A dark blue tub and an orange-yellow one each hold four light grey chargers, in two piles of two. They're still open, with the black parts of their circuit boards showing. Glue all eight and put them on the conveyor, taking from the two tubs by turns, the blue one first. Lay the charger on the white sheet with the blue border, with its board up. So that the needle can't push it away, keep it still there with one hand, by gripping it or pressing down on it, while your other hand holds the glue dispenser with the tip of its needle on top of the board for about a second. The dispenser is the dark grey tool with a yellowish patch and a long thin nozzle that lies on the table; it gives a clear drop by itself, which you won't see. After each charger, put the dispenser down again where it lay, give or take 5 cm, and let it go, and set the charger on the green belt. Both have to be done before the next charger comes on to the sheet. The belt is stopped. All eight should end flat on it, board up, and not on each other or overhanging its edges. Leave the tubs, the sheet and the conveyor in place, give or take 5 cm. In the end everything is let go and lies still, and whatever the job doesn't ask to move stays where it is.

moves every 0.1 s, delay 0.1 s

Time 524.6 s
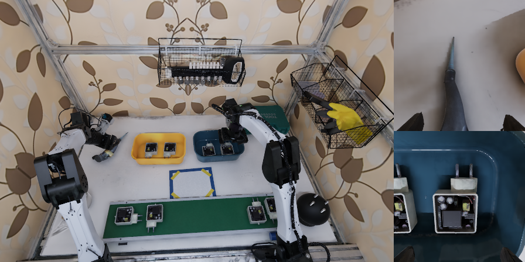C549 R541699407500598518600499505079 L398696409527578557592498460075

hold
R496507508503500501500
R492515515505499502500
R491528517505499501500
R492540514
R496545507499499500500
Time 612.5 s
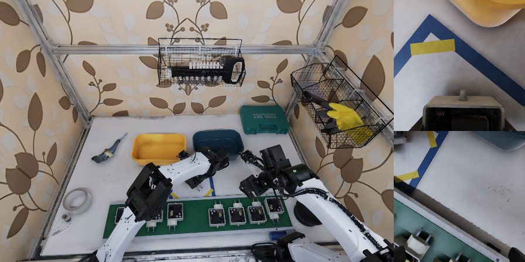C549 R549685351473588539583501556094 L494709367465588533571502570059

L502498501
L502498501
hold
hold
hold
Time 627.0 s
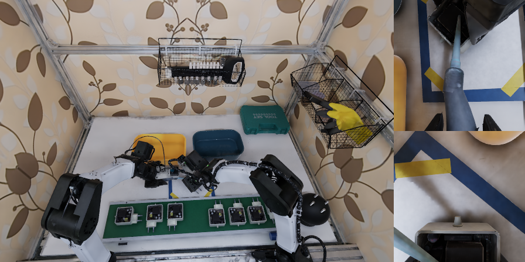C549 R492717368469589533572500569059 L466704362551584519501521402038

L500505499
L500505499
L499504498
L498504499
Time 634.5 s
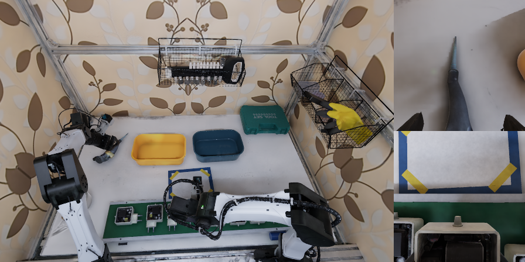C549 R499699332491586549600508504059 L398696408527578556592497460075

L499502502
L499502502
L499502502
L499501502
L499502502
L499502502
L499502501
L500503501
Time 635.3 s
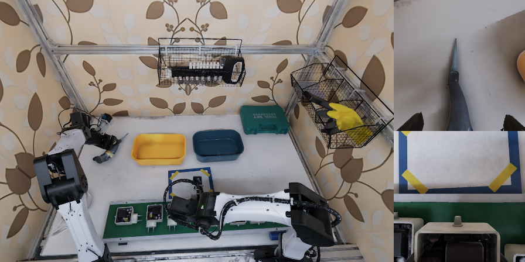C549 R499699332491586549600508504059 L397696409527578557592498460075

L500503500
L500503500
L500504500
L500504500
R501512499499500497490 L500504499
R502522499498500493490 L499503499
R503525499498500492490 L499504499
R503522499498500493490 L500504499
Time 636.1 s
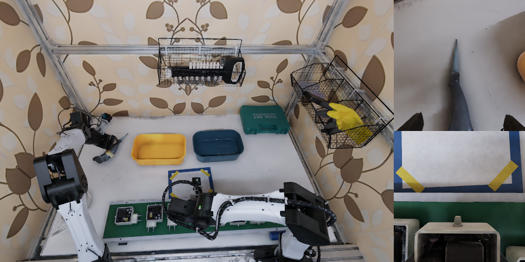C549 R499705332497588548600502504059 L397696409527578557592498460075

R502516500499500495490 L500504499
R502513500499500496490 L500503499
R501509500499500497514 L499503499
R501508500499500498513 L500502499
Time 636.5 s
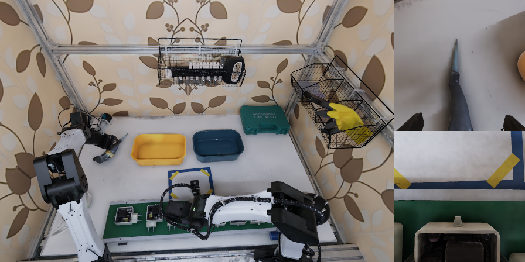C549 R500707332500588547600498504059 L397696409527578557592498460075

R500504500500500500512
R500498500501500502500
R499488500501500505500
R498478500502500508500
R499462499503501511500
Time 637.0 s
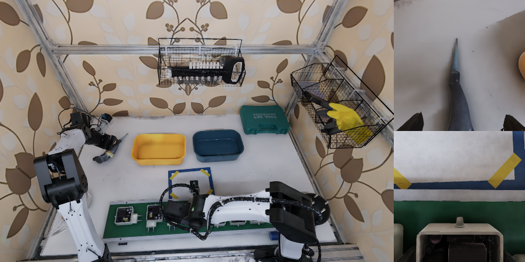C549 R499707332499588548600499504071 L397696409526578557592498460075

R501450497504501513500
R505446488501501504517
R506446479499500495517
R508459475497500489517
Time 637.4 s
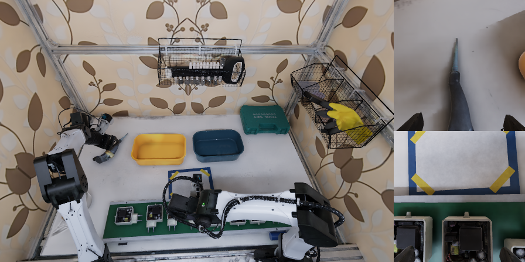C549 R494686330487586549599512504088 L397696409526578557592498460075

R516474477497500486508
R523496486497501485500
R523506493498502486500
R518508496499501490500
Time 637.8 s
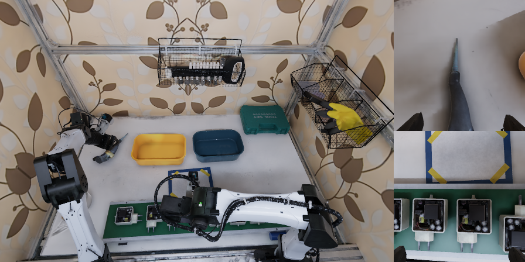C549 R496681326493588548600505504094 L397696409526578557592498460075

R512506497500501493500
R508504498500500496500
R507504498500500496500
R505504499500500497500
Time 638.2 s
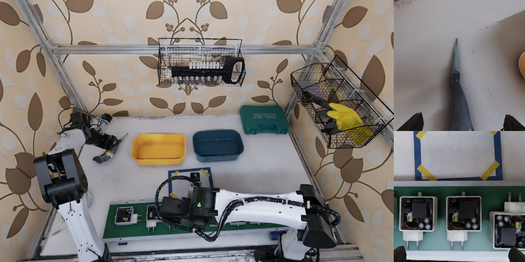C549 R498681325497588547600502503094 L397696409526578557592498460075

R505504499
R503503500
R503503500
R502503500
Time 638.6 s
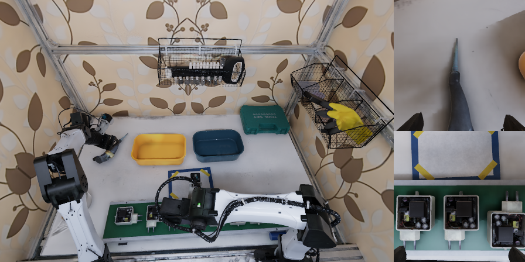C549 R499682325498588547600501503094 L397696409526578557592498460075

R502503500
hold
hold
hold
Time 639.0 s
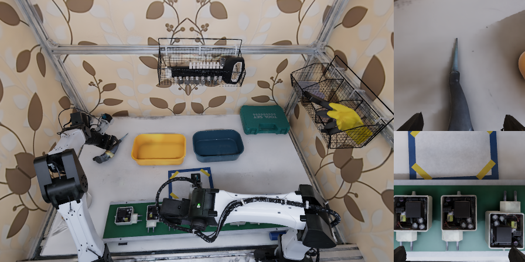C549 R500682325499588547600500503094 L397696409526578557592498460075

hold
hold
hold
hold
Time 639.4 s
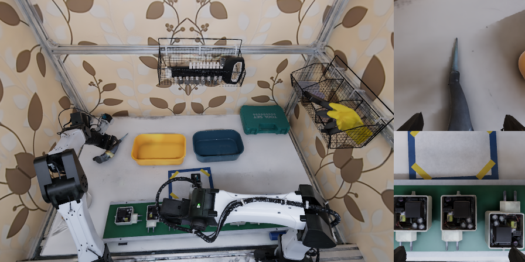C549 R500682325499588547600500503094 L397696409526578557592498460075

hold
hold
hold
hold
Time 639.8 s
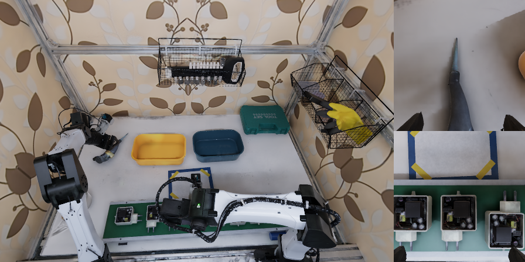C549 R500682325499588547600500503094 L397696409526578557592498460075

hold
hold
hold
hold
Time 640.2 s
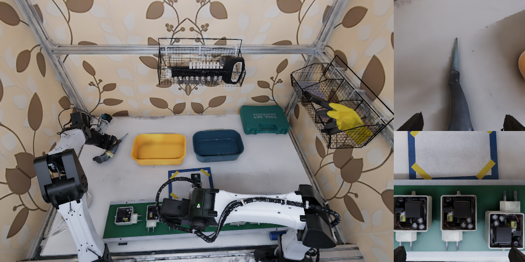C549 R500682325499588547600500503094 L397696409526578557592498460075

done
